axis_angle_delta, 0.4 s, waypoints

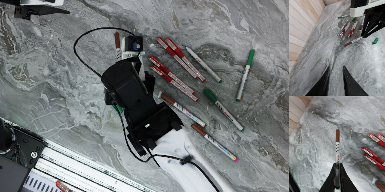R 259 100 79, 43 51 -75, 46 -84 -30, 9. L 335 263 158, 35 -70 -62, -93 -21 -29, 28. Camera 145 -10 746, 13 6 -99, 41 -91 0

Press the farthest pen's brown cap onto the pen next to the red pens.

right position: 4.5 5.0 -2.3; rotation: -0.49 -0.37 -0.79 21.3; gripper: 0.0
left position: -0.2 -0.2 0.2; rotation: -0.82 0.48 0.32 2.0; gripper: 3.0
